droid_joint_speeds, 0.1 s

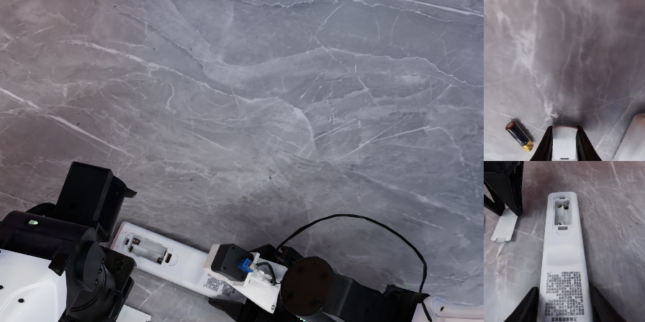R joints 48 101 24 41 -2 2, 246 -17 16, 50 63 -59, 76 -65 -4, 48. L joints -31 111 71 -57 2 -81, 265 133 19, -10 2 -99, 76 -65 -9, 24. Camera 150 -3 768, 30 -10 -95, -32 -95 0

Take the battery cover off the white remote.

[0.00, 0.00, 0.00, 0.00, 0.00, 0.00, 0.96, 0.01, -0.01, -0.03, 0.02, 0.02, -0.02, 0.81]
